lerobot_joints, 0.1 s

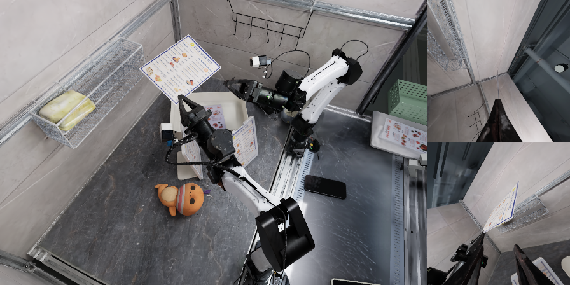R joints 54 61 42 42 33 27, 280 -83 424, 90 29 33, 44 -67 -60, 50. L joints -36 83 55 53 -7 -83, 374 54 442, 79 -43 43, -40 16 90, 0. Camera 75 510 955, 24 -55 -80, -92 -40 0
{"right_j1.pos": 53.5, "right_j2.pos": 61.5, "right_j3.pos": 42.0, "right_j4.pos": 42.3, "right_j5.pos": 32.9, "right_j6.pos": 26.6, "right_grip.pos": 53, "left_j1.pos": -36.0, "left_j2.pos": 82.7, "left_j3.pos": 55.2, "left_j4.pos": 52.8, "left_j5.pos": -6.8, "left_j6.pos": -83.2, "left_grip.pos": 0}

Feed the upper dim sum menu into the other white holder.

{"right_j1.pos": 53.3, "right_j2.pos": 63.1, "right_j3.pos": 41.8, "right_j4.pos": 49.3, "right_j5.pos": 38.0, "right_j6.pos": 27.9, "right_grip.pos": 53, "left_j1.pos": -36.0, "left_j2.pos": 82.7, "left_j3.pos": 55.2, "left_j4.pos": 52.8, "left_j5.pos": -6.8, "left_j6.pos": -83.1, "left_grip.pos": 0}
